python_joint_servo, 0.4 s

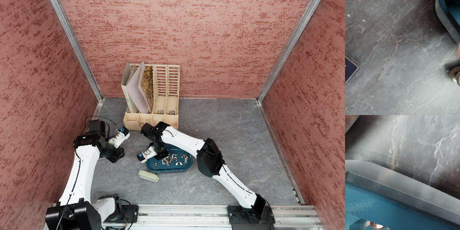R joints 56 149 138 -76 -10 -63, 264 130 27, -11 12 -99, 87 49 -4, 3. L joints 10 64 55 -65 15 42, 226 299 159, 31 -22 -93, -56 -83 1, 31. Camera -135 51 896, 63 0 -78, 1 -100 0
right.servo_j([0.974, 2.609, 2.403, -1.324, -0.168, -1.106])
right.gripper.move(0.003)
left.servo_j([0.180, 1.121, 0.966, -1.132, 0.269, 0.729])
left.gripper.move(0.031)

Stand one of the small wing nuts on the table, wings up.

right.servo_j([0.861, 2.371, 2.276, -1.360, -0.184, -1.153])
right.gripper.move(0.000)
left.gripper.move(0.030)
